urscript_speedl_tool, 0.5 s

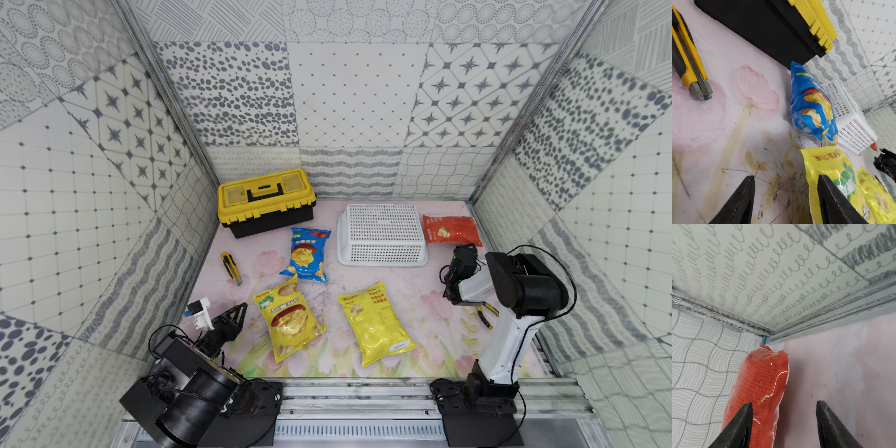R 495 737 466, 67 22 71, 24 84 -49, 46. L -292 725 256, 37 22 90, 68 -73 -10, 48. Camera 799, 0 78 63, 100 0 0

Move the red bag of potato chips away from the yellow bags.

speedl(in_tool([0.003, 0.006, 0.036, -0.01, 0.02, 0.66]), a=5) # right
rq_move(133) # right
speedl(in_tool([0.000, 0.000, 0.000, 0.00, 0.00, 0.00]), a=5) # left
rq_move(121) # left
